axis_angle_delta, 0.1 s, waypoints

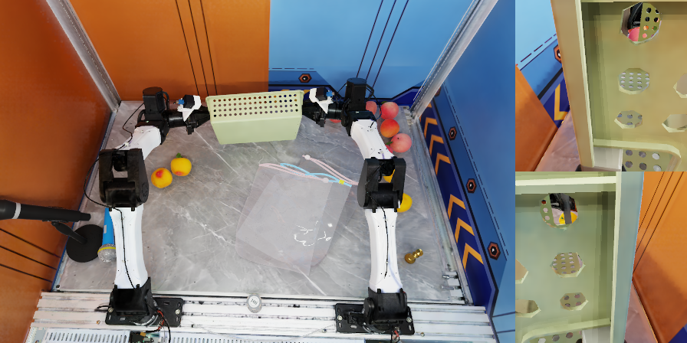R 608 -114 156, 19 97 -13, 95 -14 29, 16. L 583 169 148, 30 -95 -12, -92 -25 -29, 16. Camera -99 -11 933, 51 3 -86, 3 -100 -1

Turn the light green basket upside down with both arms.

right position: -0.2 0.2 -1.2; rotation: 0.10 0.99 -0.09 16.2; gripper: 1.1
left position: 0.5 0.1 -0.1; rotation: -0.19 0.97 0.13 16.1; gripper: 1.2
